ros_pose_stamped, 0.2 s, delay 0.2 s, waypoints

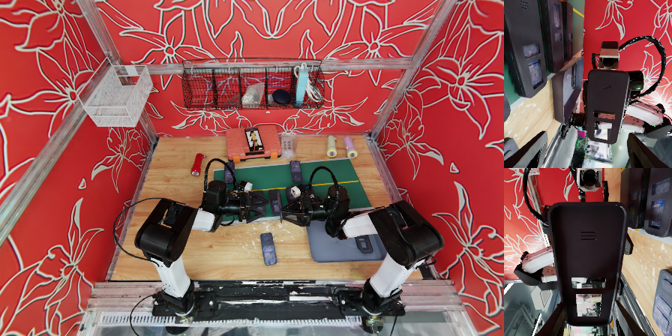R 258 -35 138, -3 100 -5, -8 -5 -100, 46. L 287 37 120, 2 -99 -13, 8 -13 99, 76. Camera -99 63 864, 61 2 -79, 0 -100 -2
right_pose: {position: {x: 0.2577, y: -0.0346, z: 0.1376}, orientation: {x: -0.725, y: 0.017, z: 0.038, w: 0.688}}
right_gripper: {position: 0.0460}
left_pose: {position: {x: 0.2875, y: 0.0367, z: 0.1196}, orientation: {x: 0.751, y: 0.037, z: -0.017, w: 0.659}}
left_gripper: {position: 0.0758}

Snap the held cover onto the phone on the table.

right_pose: {position: {x: 0.2590, y: -0.0205, z: 0.1439}, orientation: {x: -0.712, y: 0.008, z: 0.013, w: 0.702}}
right_gripper: {position: 0.0006}
left_pose: {position: {x: 0.2844, y: 0.0157, z: 0.1443}, orientation: {x: 0.719, y: 0.002, z: 0.000, w: 0.695}}
left_gripper: {position: 0.0763}
